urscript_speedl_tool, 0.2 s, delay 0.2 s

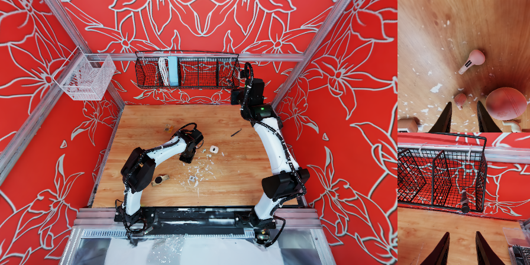R 189 500 541, -13 40 91, 99 0 14, 35. L -55 827 310, 1 100 1, 35 -2 94, 36. Camera 850, 1 86 51, 100 -1 0

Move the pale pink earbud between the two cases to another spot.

speedl(in_tool([0.000, 0.000, 0.000, 0.00, 0.00, 0.00]), a=5) # right
rq_move(161) # right
speedl(in_tool([-0.001, 0.001, -0.004, -0.01, 0.00, 0.00]), a=5) # left
rq_move(157) # left
